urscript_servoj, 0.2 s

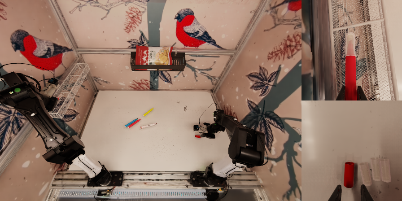R joints -16 94 54 -49 -19 -103, 271 -324 45, 8 32 -94, 100 -7 6, 27. L joints 45 102 136 -89 8 54, 287 556 374, 48 29 -83, -9 -92 -38, 14. Camera -100 46 874, 64 0 -77, 0 -100 1
servoj([-0.2767, 1.6411, 0.9417, -0.8572, -0.3395, -1.7897]) # right
rq_move(182) # right
servoj([0.7889, 1.7882, 2.3725, -1.5556, 0.1463, 0.9396]) # left
rq_move(216) # left

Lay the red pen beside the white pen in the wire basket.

rq_move(180) # right
servoj([0.7938, 1.8184, 2.3286, -1.5350, 0.2130, 0.8850]) # left
rq_move(255) # left
